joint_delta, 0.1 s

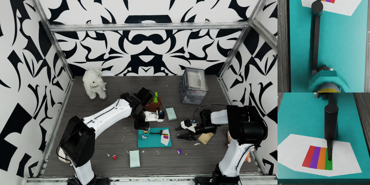R joints -2 110 45 -31 -65 -96, 259 -163 40, -2 91 -42, 100 2 0, 45. L joints -40 101 83 -57 15 46, 256 26 139, -1 -33 -94, -100 -2 1, 32. Camera -124 68 889, 63 -1 -78, -1 -100 0

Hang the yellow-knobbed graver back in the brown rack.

R500500500500500500501 L500495543448499500468
